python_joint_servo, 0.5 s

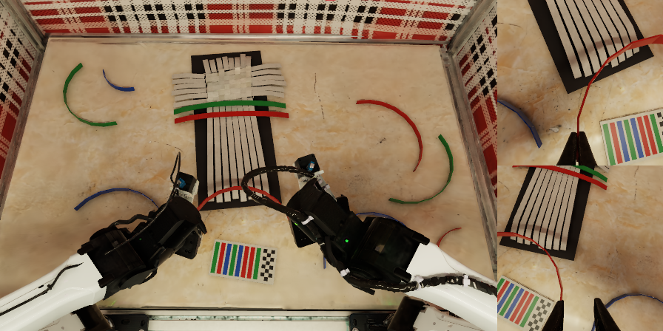R joints 55 66 52 -43 23 29, 220 -104 167, 60 19 -78, 31 -95 1, 30. L joints -51 63 36 -31 -15 -28, 206 119 99, 51 -25 -82, -33 -94 8, 1. Camera -2 8 859, 40 -1 -92, -1 -100 1
right.servo_j([0.956, 1.149, 0.902, -0.748, 0.404, 0.507])
right.gripper.move(0.030)
left.servo_j([-0.883, 1.096, 0.635, -0.544, -0.257, -0.496])
left.gripper.move(0.001)

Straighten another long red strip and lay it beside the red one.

right.gripper.move(0.031)
left.servo_j([-0.925, 1.140, 0.699, -0.503, -0.323, -0.552])
left.gripper.move(0.000)
